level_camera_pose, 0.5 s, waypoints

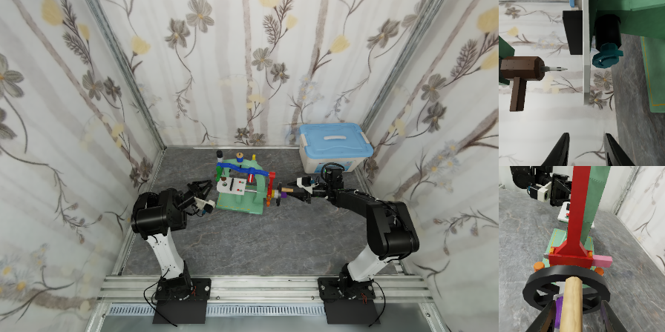R 177 745 476, -95 25 21, 14 -27 95, 40. L -183 771 519, 74 1 67, -1 100 -1, 32. Camera 897, 0 78 63, 100 0 0
R544686369405525521514473595040 L454693380574501567499600499032

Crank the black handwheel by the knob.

R555685368405525520514474596040 L449691380574501567499600499032
